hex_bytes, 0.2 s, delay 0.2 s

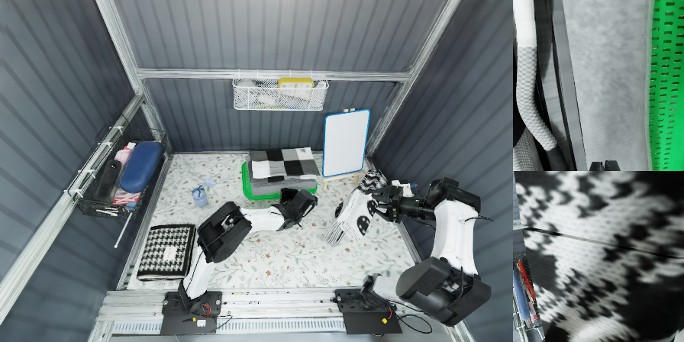R 389 593 385, -68 50 54, 38 87 -33, 50. L 134 743 529, -2 39 92, -2 92 -39, 0. Camera 864, 1 76 65, 100 -1 0

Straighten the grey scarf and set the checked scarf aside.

80080080080080080090E7BD7C27F99327AD79B898
